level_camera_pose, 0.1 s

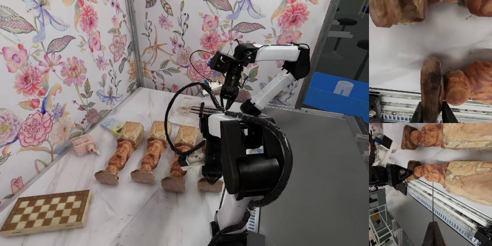R 155 473 726, -25 76 -60, 11 64 76, 1. L 86 602 489, 1 100 0, 16 0 99, 24. Camera 675, -1 59 80, 100 1 0
R539618431475576440511564576001 L521651372501600500516500599024

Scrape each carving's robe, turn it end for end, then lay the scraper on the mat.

R531617425482576438504563577000 L521651372500600500516500599000
